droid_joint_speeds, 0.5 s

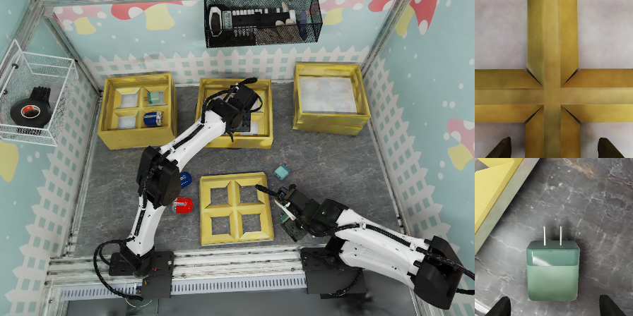R joints 50 52 25 -50 3 10, 110 -190 43, 19 14 -97, 64 -77 1, 63. L joints -40 128 119 -55 -18 -32, 446 0 142, 51 -3 -86, -5 -100 0, 62. Camera -121 2 979, 45 -1 -89, -2 -100 0

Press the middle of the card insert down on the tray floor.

[-0.03, 0.16, -0.09, 0.23, -0.01, -0.02, 0.31, 0.04, 0.11, 0.31, -0.09, -0.04, 0.06, 0.32]
